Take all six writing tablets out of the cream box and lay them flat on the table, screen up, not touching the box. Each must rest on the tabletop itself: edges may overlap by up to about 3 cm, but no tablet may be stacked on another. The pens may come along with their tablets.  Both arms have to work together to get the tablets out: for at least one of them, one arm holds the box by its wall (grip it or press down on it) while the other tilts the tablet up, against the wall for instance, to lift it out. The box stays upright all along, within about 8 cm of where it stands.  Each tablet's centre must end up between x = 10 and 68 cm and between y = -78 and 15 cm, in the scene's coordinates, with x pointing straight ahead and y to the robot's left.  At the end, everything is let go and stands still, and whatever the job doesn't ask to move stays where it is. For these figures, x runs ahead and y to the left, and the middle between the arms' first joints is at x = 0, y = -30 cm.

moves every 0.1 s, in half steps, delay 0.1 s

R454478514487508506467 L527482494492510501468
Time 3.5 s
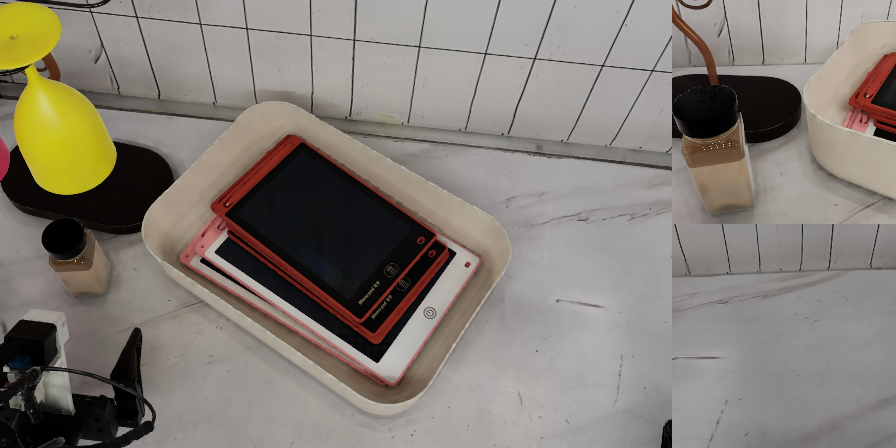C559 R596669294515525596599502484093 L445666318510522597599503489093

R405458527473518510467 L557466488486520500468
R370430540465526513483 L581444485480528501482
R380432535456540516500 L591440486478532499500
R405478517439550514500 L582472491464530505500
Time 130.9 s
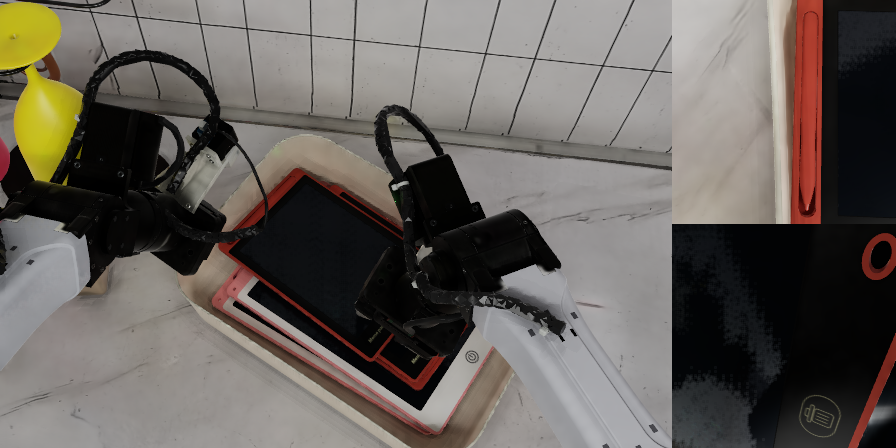C559 R517682326467593514581536454044 L471674352535582546580499441003

R493496519511490505500
R493496519511490505500
R493496519511490505500
R493496519511490505500
R493498519511490505500
R493496519511490505500
R493496519511490505500
R471484522517488510500
R449472523522486515500
R443468528528478514500
R440464532534468515500
R439460541542468514500
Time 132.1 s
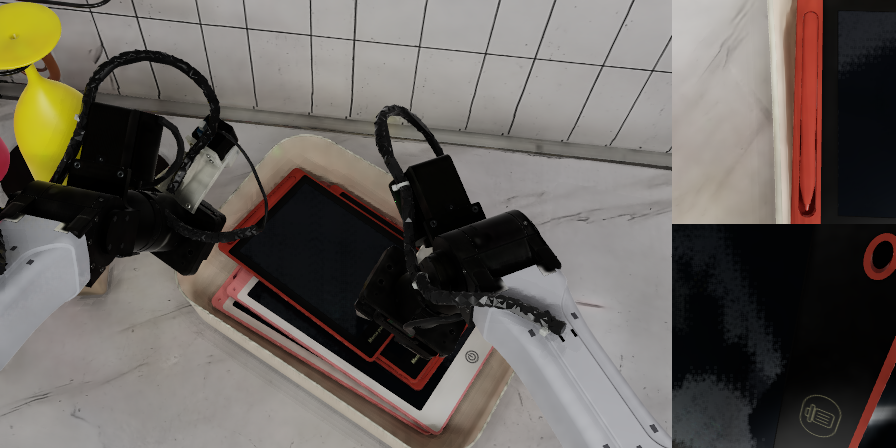C559 R517682327467593515581536455044 L471674352535582546581499441003

R440454547548472512500
R444452546552476509500 L506500497
R446448546555480507500 L510500497
R445446544557480504500 L510500497
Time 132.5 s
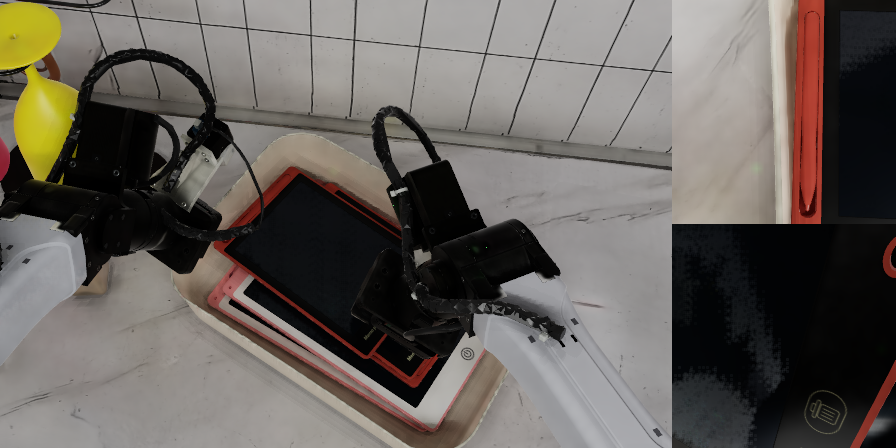C559 R516681327466592519584539462044 L470674353534582546581500442003

R447446542557480504500 L510500497
R445442542555480505500 L510500497
R445440542555480505500 L510500497
R445438542557480504500 L510500497
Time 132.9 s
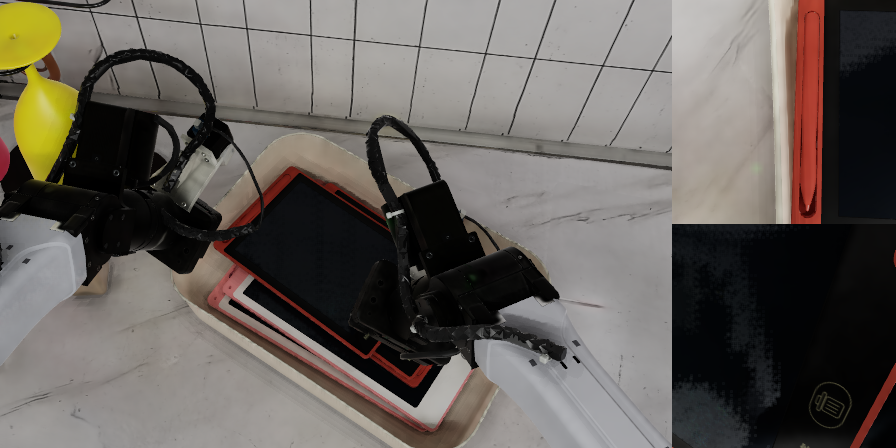C559 R516681326468591528586540468044 L470674353534582546581500442003

R445434540559480506500 L510500497
R447432540559480506500 L510500497
R447430540559482506500 L510500497
R447428538560482508500 L508500497
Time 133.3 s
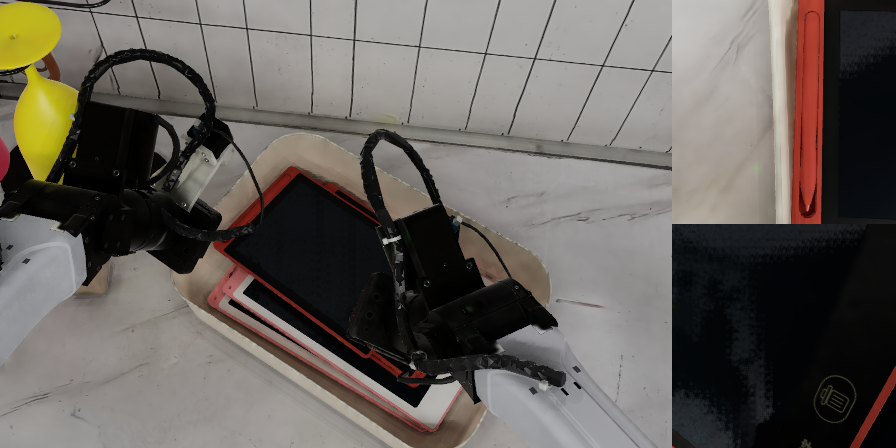C559 R516681326471588538588540475044 L470674353534582546581500442003

R446426536560482508500 L508500497
R446424536558482508500 L508500497
R446422534558482508500 L508500497
R450422531556482509500 L508500497
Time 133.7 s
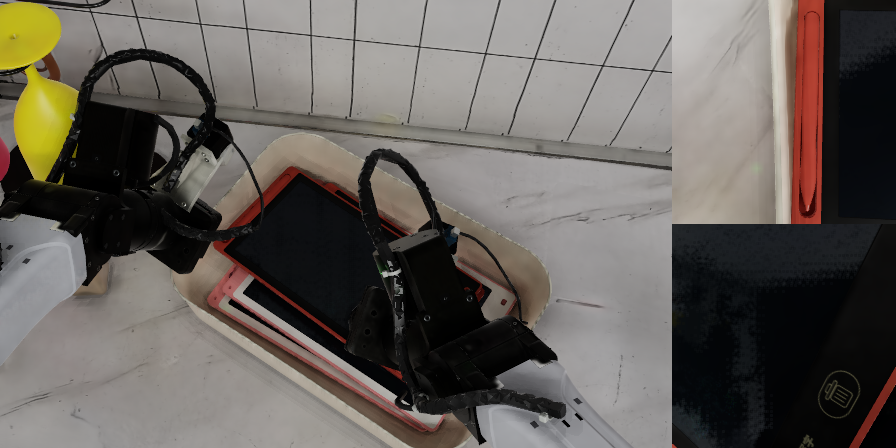C559 R516681326472583548590540482044 L470674353534582546581500442003

R451424527556482509500 L508500497
R459434522547486508500 L508500497
R468446514541488505500 L508500497
R475460509529490502500 L508500497
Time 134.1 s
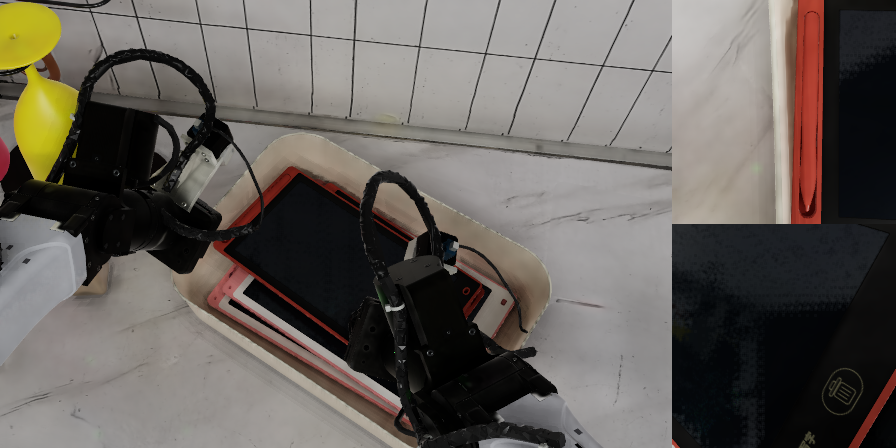C559 R516681325473577558591540489044 L470674353534582546581500442003

R484476502518492498500 L508500497
R484476502514490498500 L508500497
R482474502512490498500 L508500497
R482474502510490501500 L508500497
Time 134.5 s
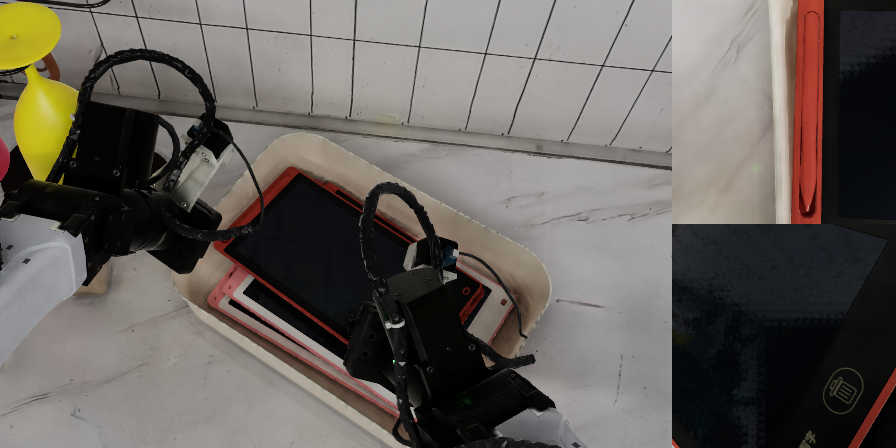C559 R516681325474574561591540490044 L470674353534582546581500442003

R482474502510490501500 L508500497
R482474502510490501500 L508500497
R482474502510490501500 L508500497
R482476502510490501500 L508500497
R482474502510490501500 L508500497
R482476502510490501500 L508500497
R482474502510490501500 L508500497
R482474502510490501500 L508500497
R482474502510490501500 L508500497
R482474502510490501500 L508500497
R471464508513494508500 L508500497
R459454514516496516500 L508500497
R460452516516508516500 L508500497
R460450518517516518500 L508500497
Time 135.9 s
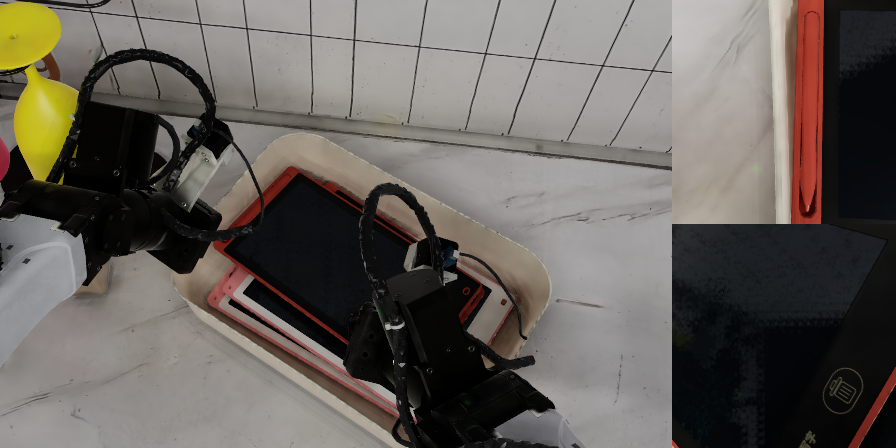C559 R516681325474574562591541489044 L470674353534582546581500442003

R460452520514524516500 L508500497
R463454521514528516500 L508500497
R463454523514530516500 L508500497
R461456522512532516500 L508500497
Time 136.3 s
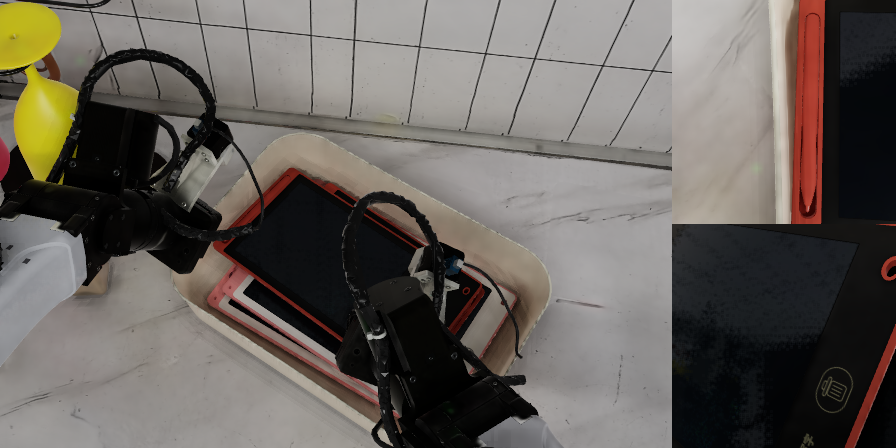C559 R516681326482573566587543476044 L470674353534582546581500442003

R461456522510530517500 L508500497
R458456520510528517500 L508500497
R458454520513526518500 L508500497
R456454520513524522500 L508500497
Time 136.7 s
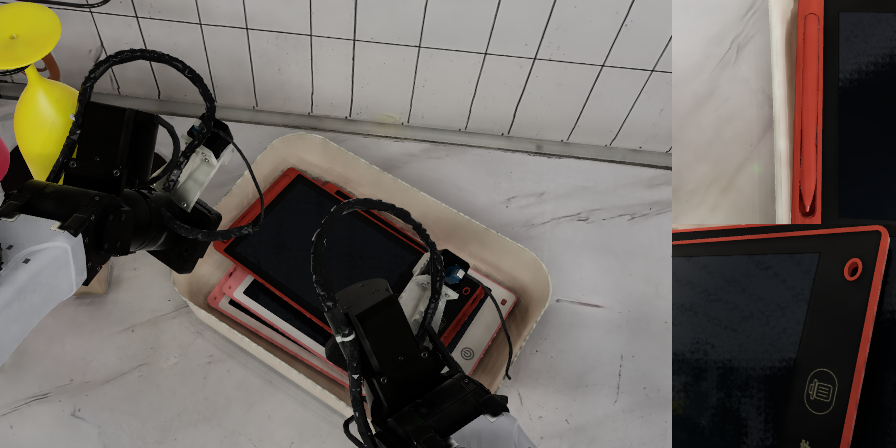C559 R516681327495572569581543461044 L470674353534582546581500442003

R454452520515520524500 L508500497
R450450521518516526500 L508500497
R450452521518512526500 L508500497
R450452521518510526500 L508500497
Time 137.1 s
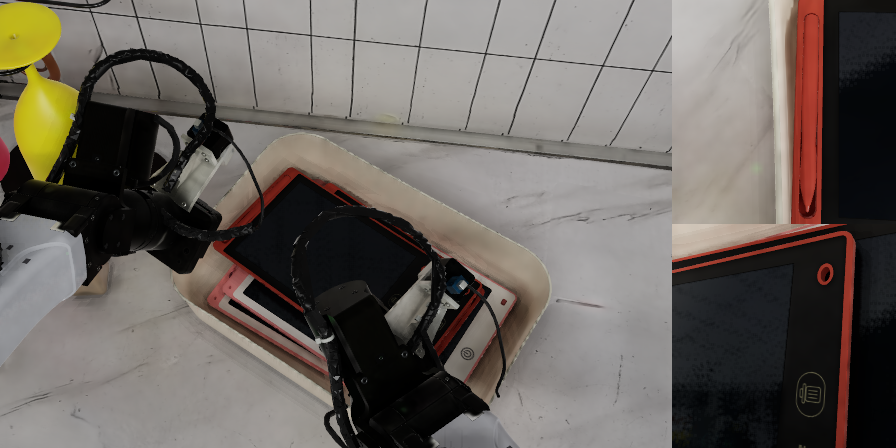C559 R516680327502571570574547451044 L470674353534582546581500442003

R454456518517506524500 L508500497
R460460516517504520500 L508500497
R467468513512500515500 L508500497
R477476507509498509500 L508500497
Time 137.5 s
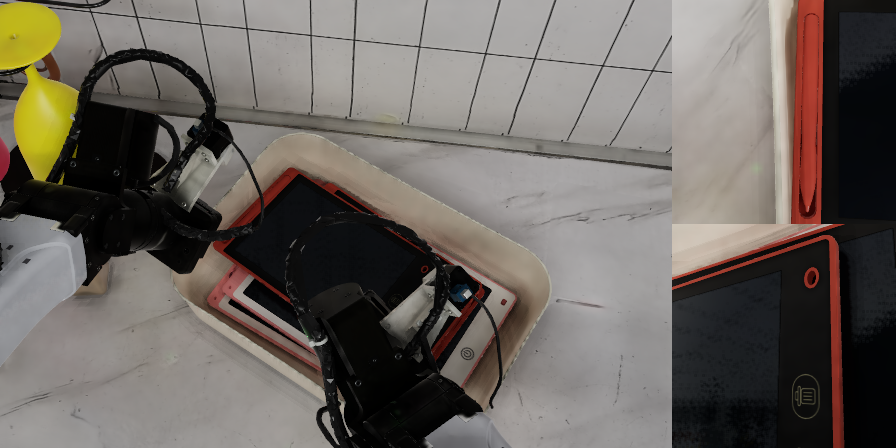C559 R516680328505570572568550447044 L470674353534582546581500442003

R475476507509496509500 L508500497
R475476507509496509500 L508500497
R475476507509494507500 L508500497
R475476507509494507500 L508500497
R475476507509494507500 L508500497
R475476507509494507500 L508500497
R475476507509494507500 L508500497
R475476507509494507500 L508500497
R475476507509494507500 L508500497
R475476507509494507500 L508500497
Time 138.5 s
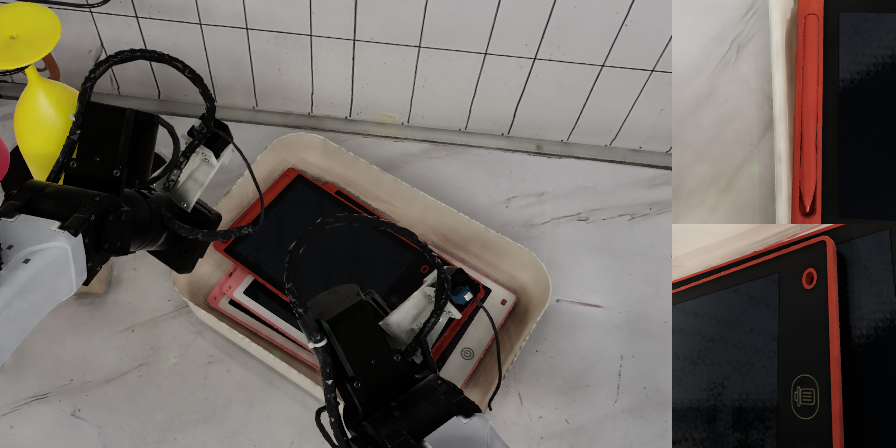C559 R516680328505569572567551446044 L470674353534582546581500442003

R475476507509494507500 L508500497
R475476507507494507500 L508500497
R475476507507494507500 L508500497
R459456510514486516500 L508500497
R441436512521480523500 L508500497
R443428512524480527500 L508500497
R443422512522482529500 L508500497
R443414512523482533500 L508500497
R443406510525480535500 L508500497
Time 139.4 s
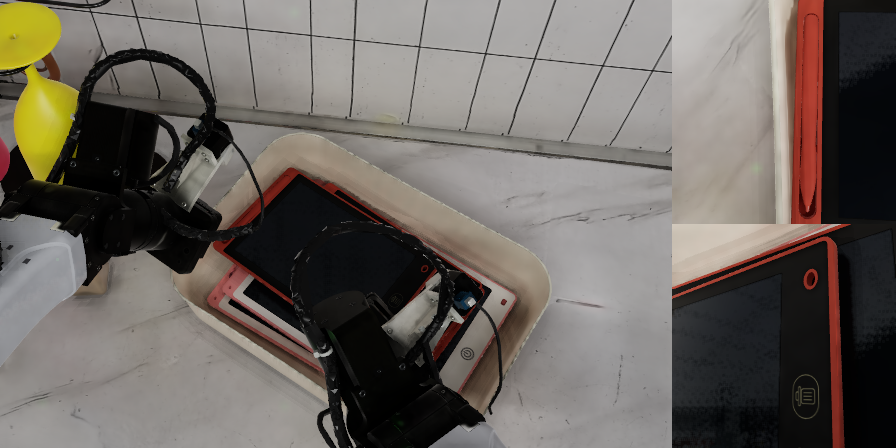C559 R516680328503567574566554448044 L470674353534582546581500442003

R443398510525480537500 L508500497
R451392509525484537500 L508500497
R469388508524490531500 L504500499
R493388509524496525500 L494500503
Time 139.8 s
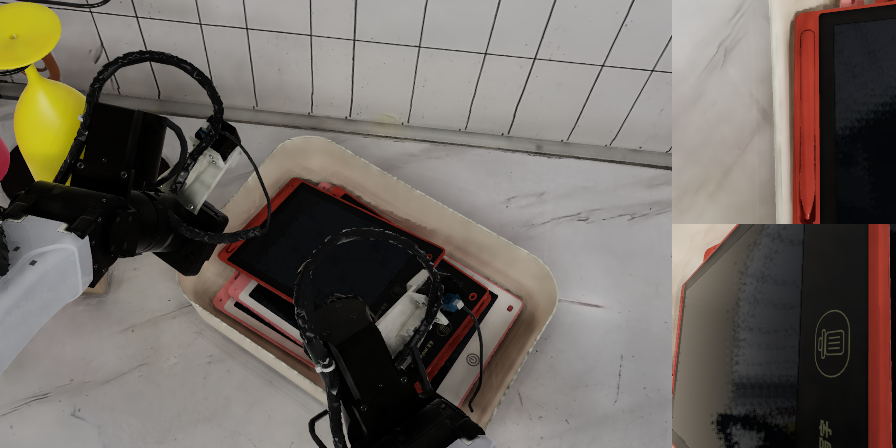C559 R507677327486563577561566457045 L473674352535582545580499440003

R512394513521498521500 L481502507
R520404515519500520500 L475502509500494502498
R527410521517500518500 L475502509500494502498
R532414524515500518500 L477500509500494502498
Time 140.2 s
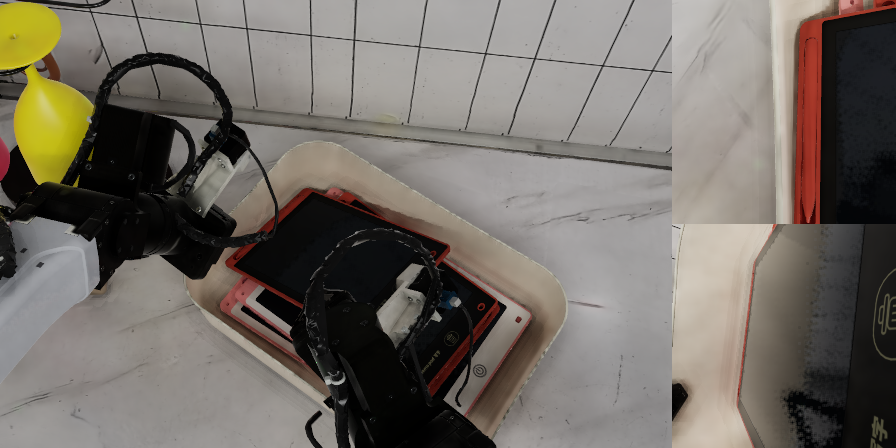C559 R503671327474556578555576464045 L474674351536582544579498438003

R540416529515500518500 L479502509500494502498
R545416532515500518500 L483502506
R549416534517502518500 L483500508
R551416535519502518500 L485502506
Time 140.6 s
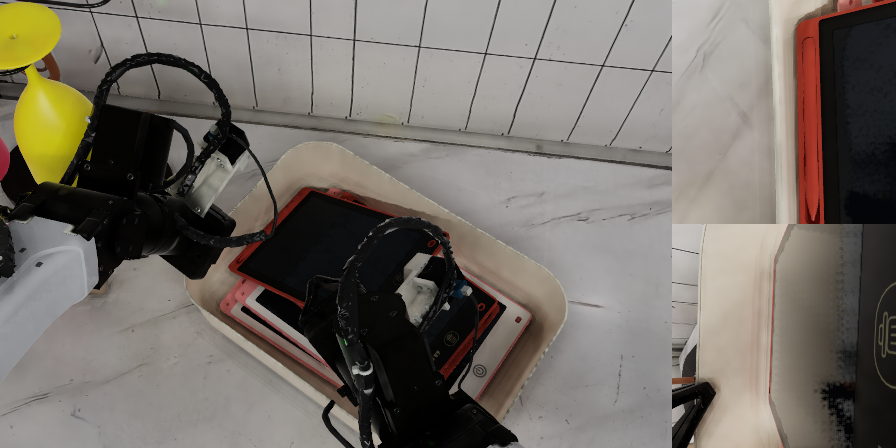C559 R503669329465552578548581467045 L474674351537582544579498438003

R555424535518506514500 L485502506501496504498
R559430536517510510500 L487502506
R551434531515512506500 L489500506
R542438527515512504500 L489500508
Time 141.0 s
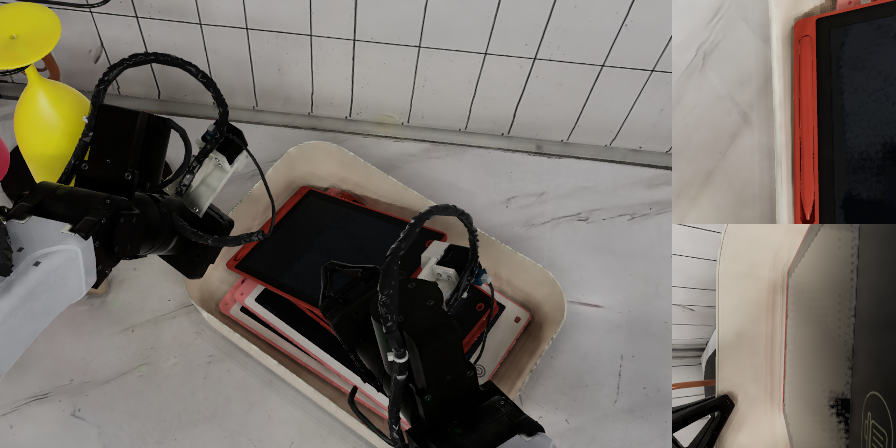C559 R506667332460548578543585470045 L474674351537582544579497438003

R533444522512512502500 L491500507
R531448522512512502500 L491500505
R531452522510512501500 L493500505
R534456524510514501500 L493500505
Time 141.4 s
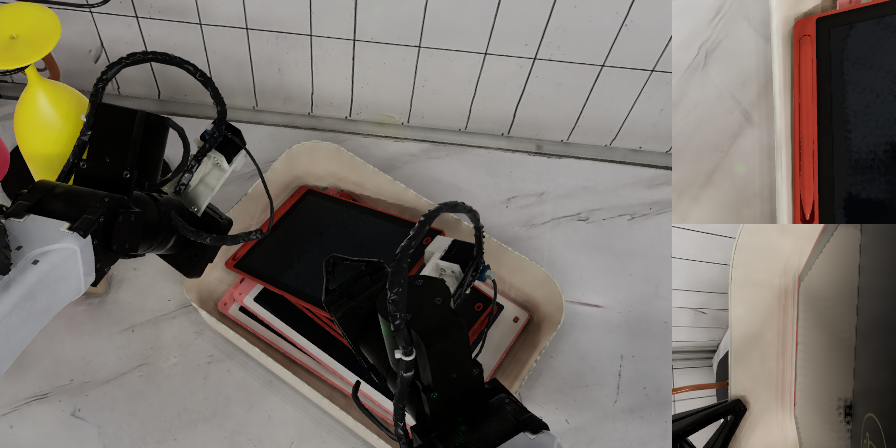C559 R506665333459545579540587471045 L474674351537582543579497438003

R533464522508514499500 L493500505
R533470522508514497500 L493500505
R534470524505512493500 L493500505
R532468524505512491500 L495500505
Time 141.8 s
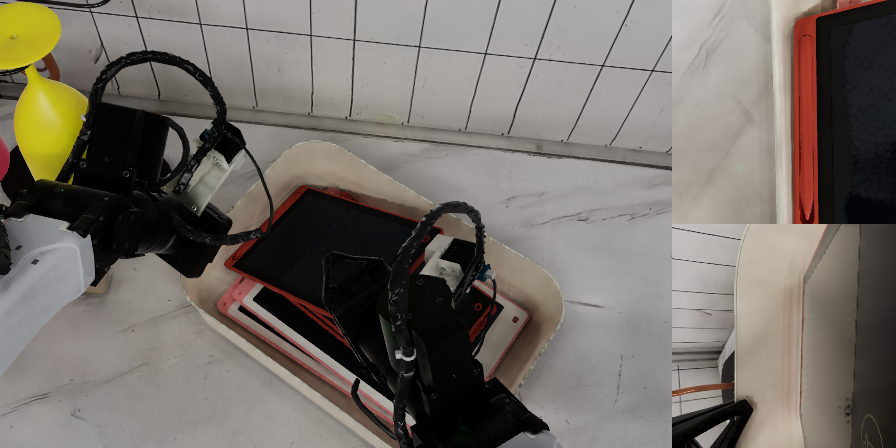C559 R506665333459545579539588471045 L473674351537582543579497438003

R532468524505512491500 L495500505
R532470524505512491500 L495500505
R533476522505512491500 L495500505
R533478520503512490500 L494500503
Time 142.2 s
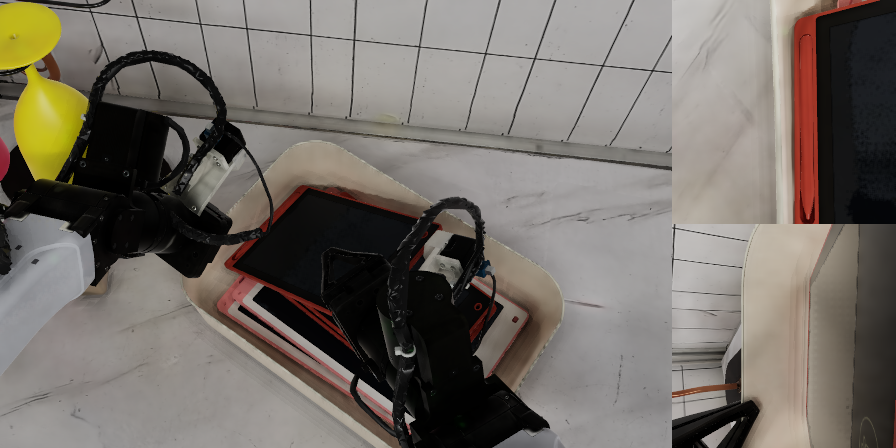C559 R506663334458544580539588472045 L473674351537582543579497438003

R533478520503512490500 L494500503
R533478522503512490500 L494500503
R533480520505512491500 L494500503
R526484513505508493500 L494500503
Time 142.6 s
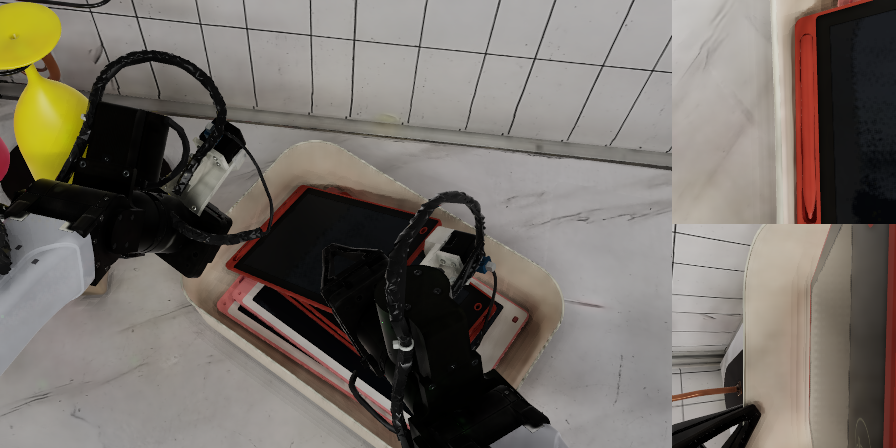C559 R506662334460545580540587471045 L473674351537582543579497438003

R521488509503506495500 L494500503
R515490504 L496500503
R506488501 L496500503
R500486500 L496500503
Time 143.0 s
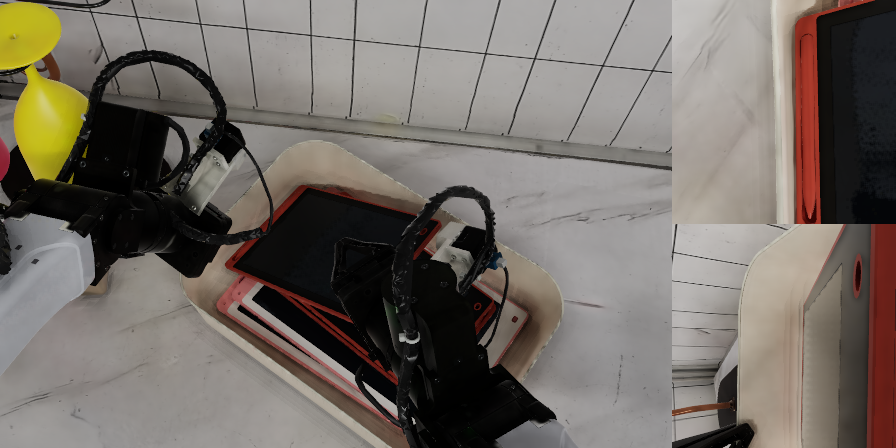C559 R509663336464545582542586470045 L473674351537582544579497439003

R498486498 L496500503
R498486498 L496500503
R498486498
R498488498
R498488498
R498488498
R498490498
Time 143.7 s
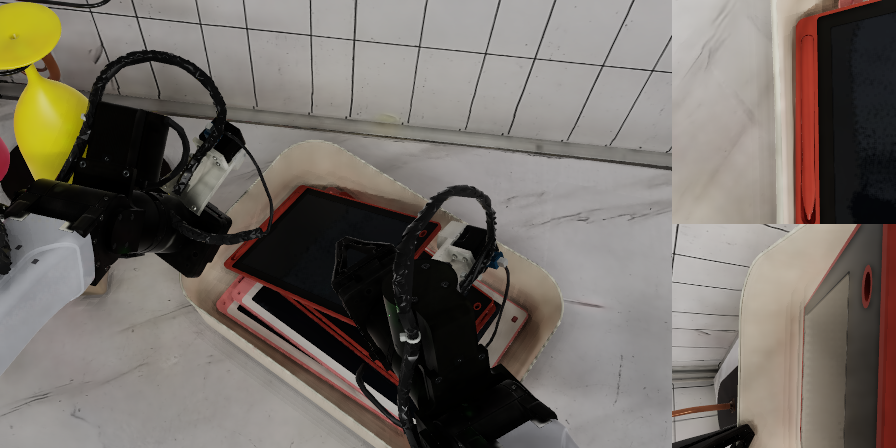C559 R510662336464545582542586471045 L473674351537582544579497439003

R498494498
hold
hold
hold
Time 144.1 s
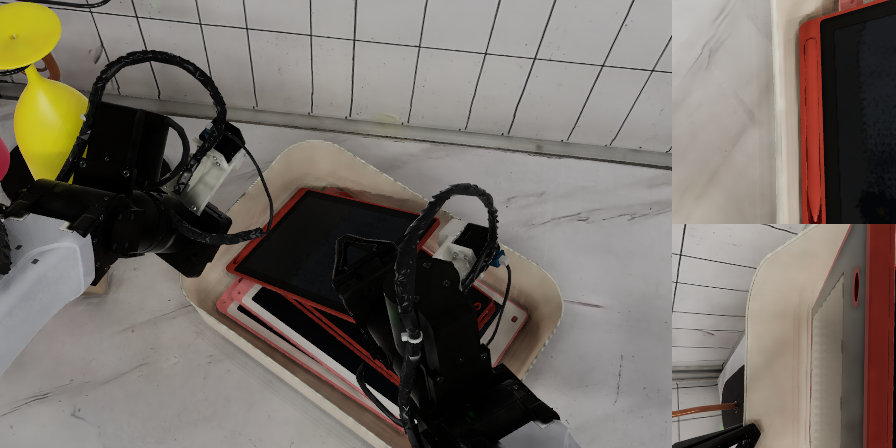C559 R510661336464545582541586471045 L473674351537582544579497439003

hold
R496504501490500487460
R494504503482500474460
R497502505485500476476
R496508503491500481495
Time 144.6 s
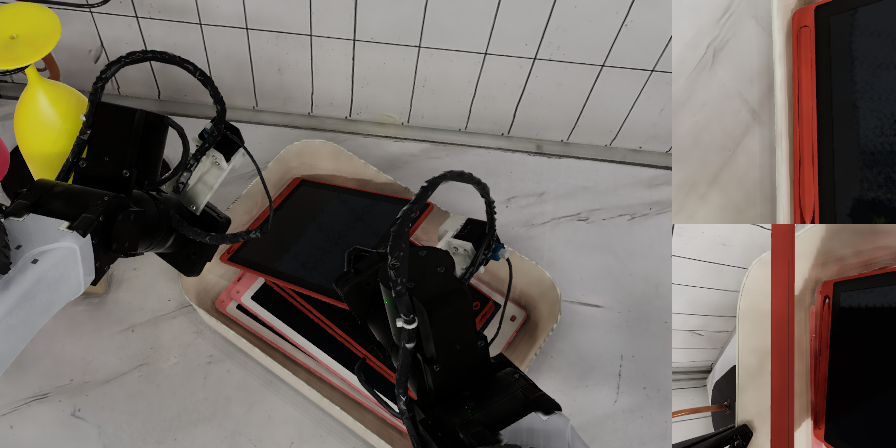C559 R510659337467549580545583468005 L473674352536582544579498439003

R497532496492500487500
R497536494492500489500
R494528499495500491496
R492526499497500492496
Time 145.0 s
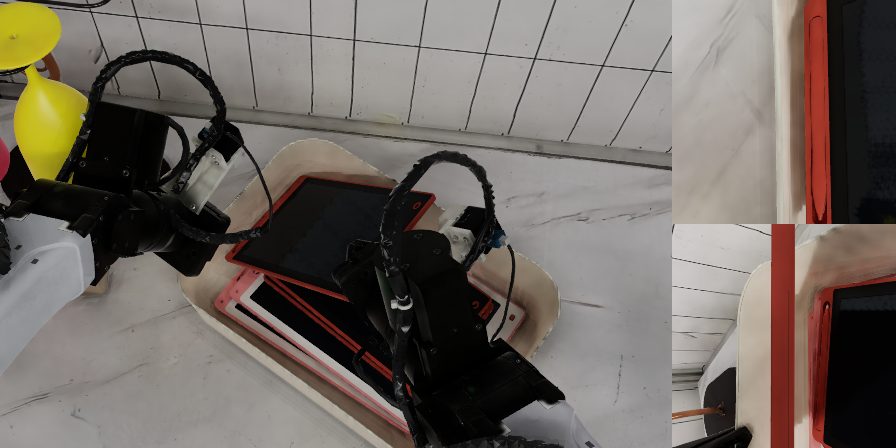C559 R511658336469552579548581466005 L472674352535582545580499439003

R492522501497500494496
R494520503
R499518504
R501512504
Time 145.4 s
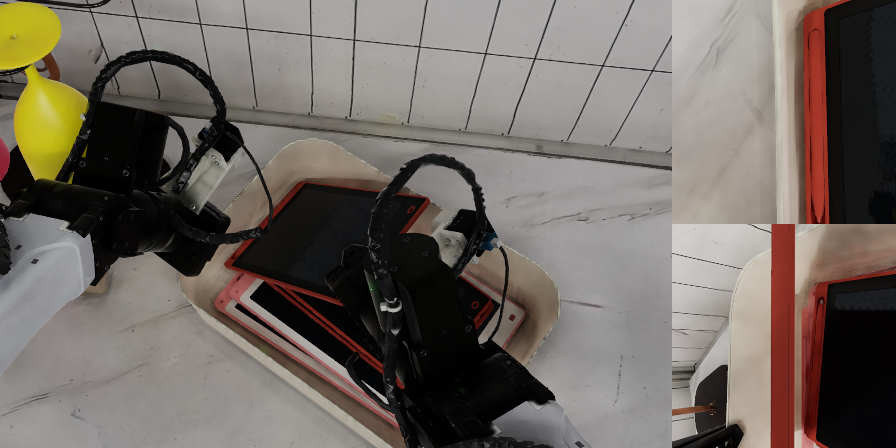C559 R509660336470554579550579465005 L472674352535582545580499439003

hold
hold
hold
hold
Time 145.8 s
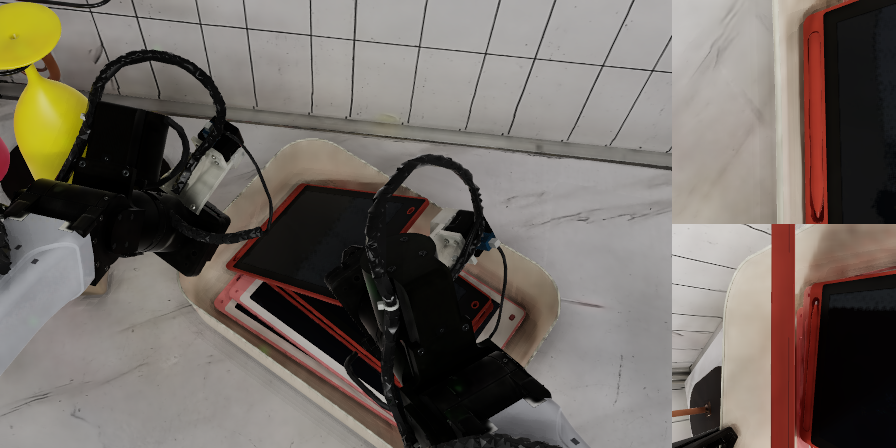C559 R509661336470554579551579465005 L472674352535582545580499439003

hold
R511486490505502509496
R521468479513504518496
R534450467518504528496
R541424460521504534496
R545388458525502537496
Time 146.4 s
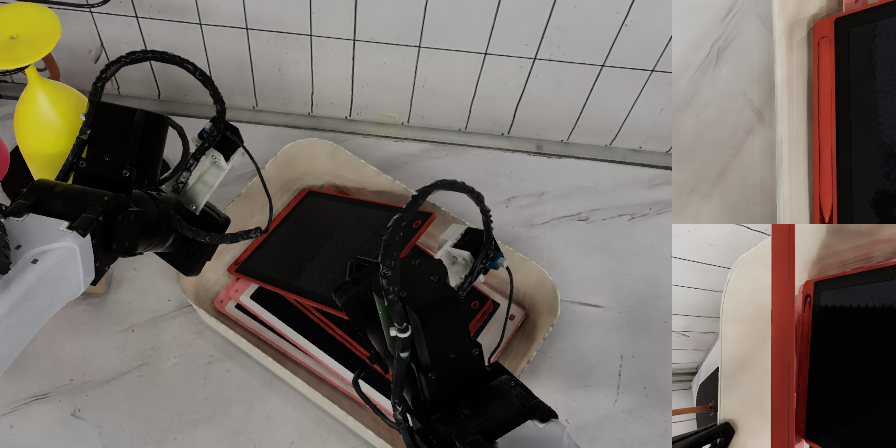C559 R511662333469551580546582466005 L472674352535582545580499439003

R551364457530502540496
R549352457532500542496
R545354458534500542496
R537384461527498535496
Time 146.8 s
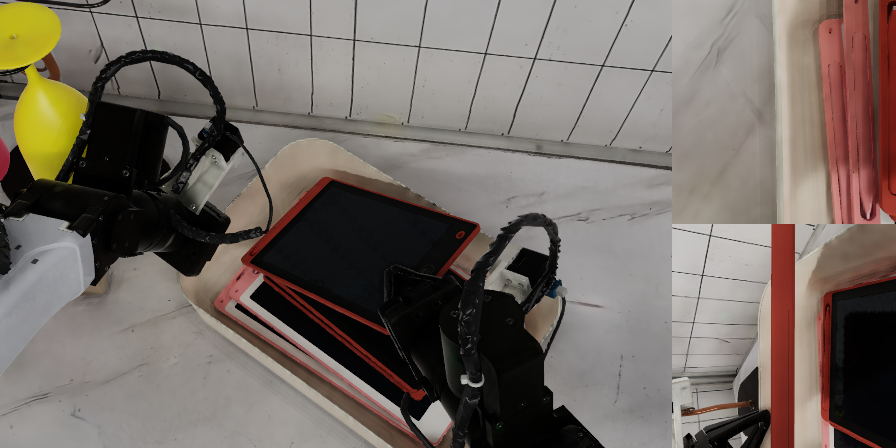C559 R520651327466540585535589472005 L472674352535582545580499439003

R535418463522498527496
R543446458515506518496
R552460451510514513496
R574460439507524509496
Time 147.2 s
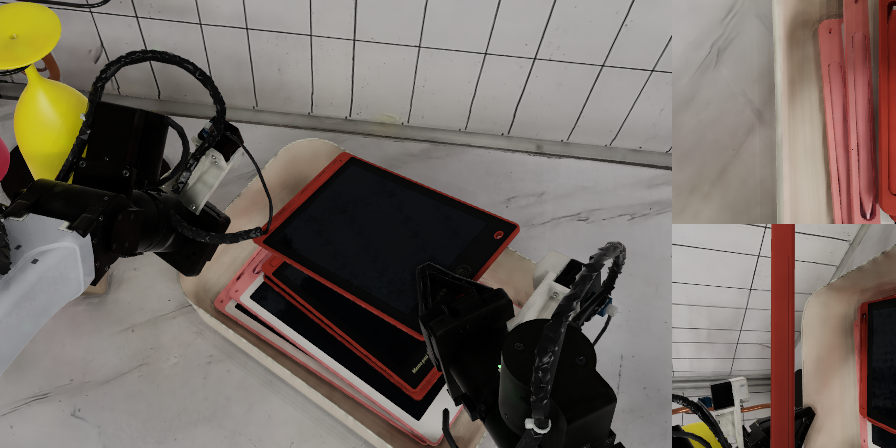C559 R526644322465531588526594477005 L472674352535582545580499439003

R598454434509534509496
R627456426507544507496
R649468423503550506496
R663480421498556502496
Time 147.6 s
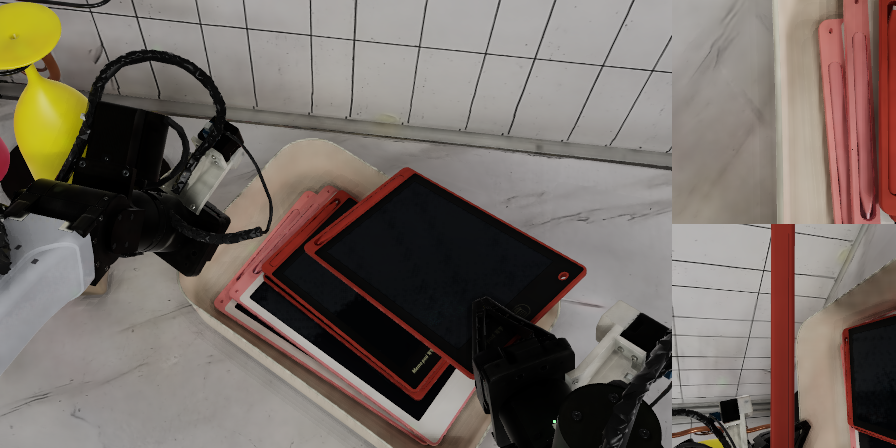C559 R539640312478529593522594476005 L472674352535582545580499439003

R666492417496556503496
R664502415494556501496
R662510411492554501496
R660512412490554501496
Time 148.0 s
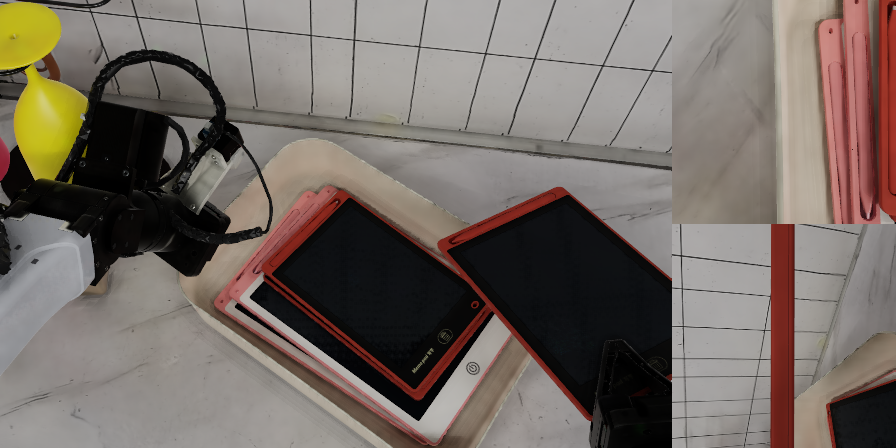C559 R563636301505529596515594471005 L472674352535582545580499439003

R657514408490554501496
R655518408490554501496
R651524407488552500496
R639542412486548500496
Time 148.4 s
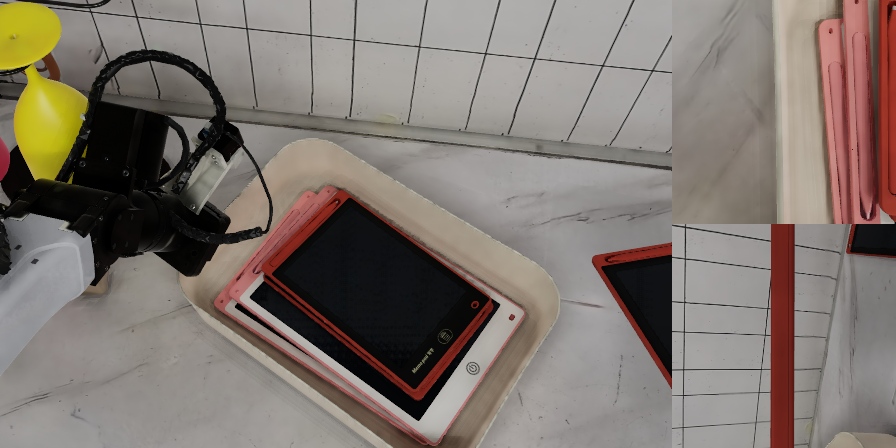C559 R589634289532530590507594466005 L472674352535582545580499439003

R626558420484544502496
R599598440482534502496
R579630457480526503496
R551638477484516502496
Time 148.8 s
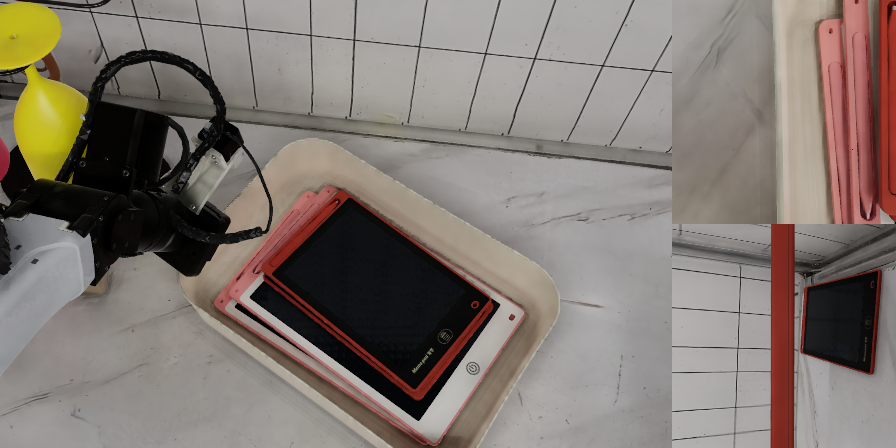C559 R609640279552535578498592460005 L472674352535582545580499439003

R539626491490510501496
R521588503500504500496
R512558511508500497496
R504522512512498496496
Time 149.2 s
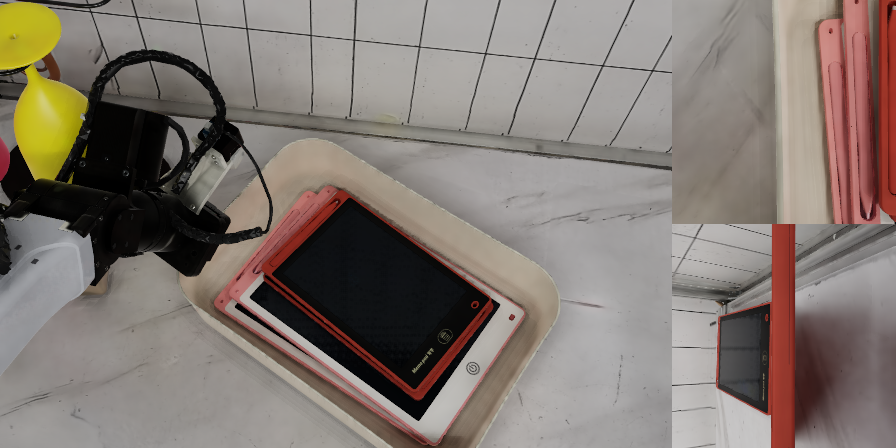C559 R617666275558548566491584447005 L472674352535582545580499439003

R500514500506498497496
R497510492
R497508490
R498508488
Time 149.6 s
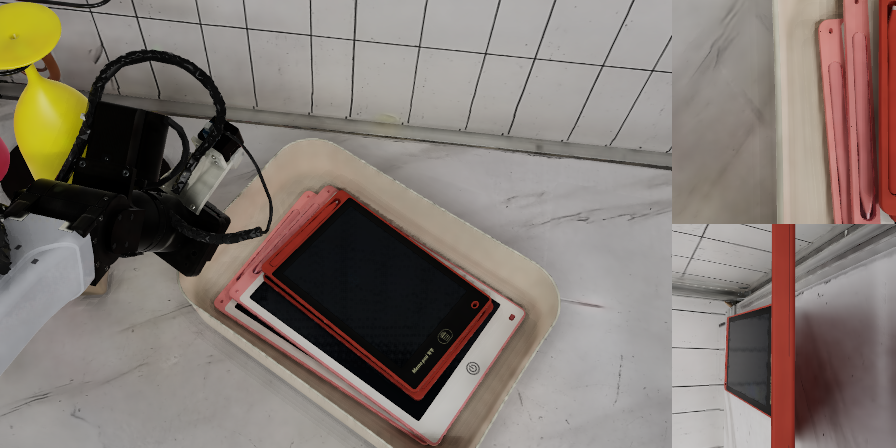C559 R617667277559545567492586450005 L472674352535582545580499439003

R498510488
R499508490
R497506492
R497506494
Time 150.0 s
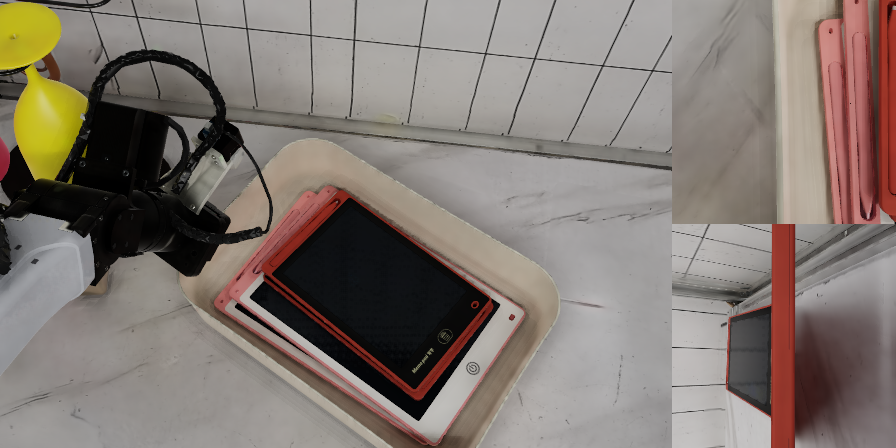C559 R617668276559543568493587451005 L472674352535582545580499439003

R497506496
R498504498
R500504498
R500504498
R500504498
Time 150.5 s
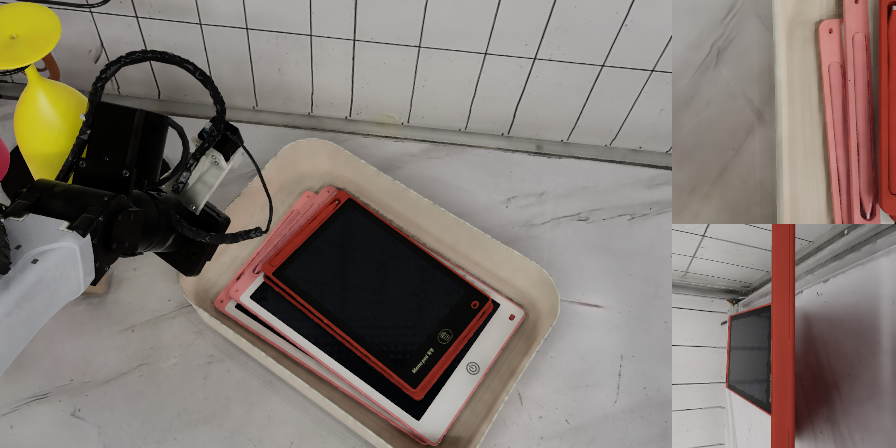C559 R617668276559543568493587451005 L472674352535582545580499439003

R498504498
R500504498
R500504498
R500504498
R500504498
R500504498
R501498504496500501532
R501492508494500501532
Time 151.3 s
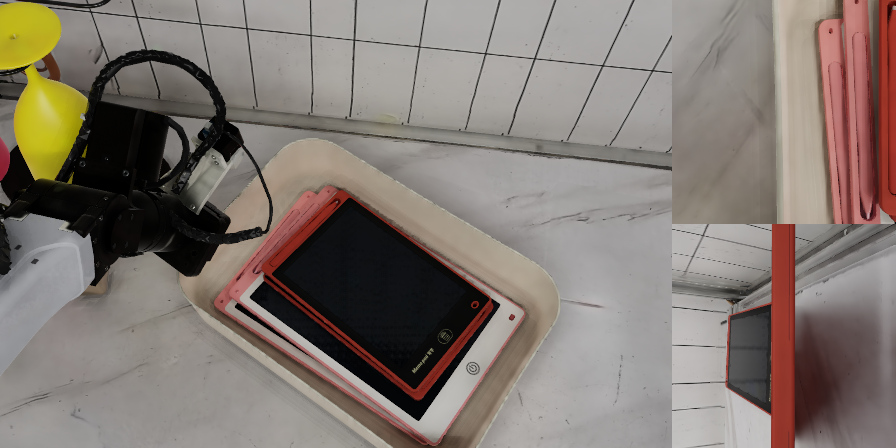C559 R617668276558544568493586450009 L472674352535582545580499439003

R501504506492500501522
R501506508496500501500
R503524506494500501500
R503538504490502501500
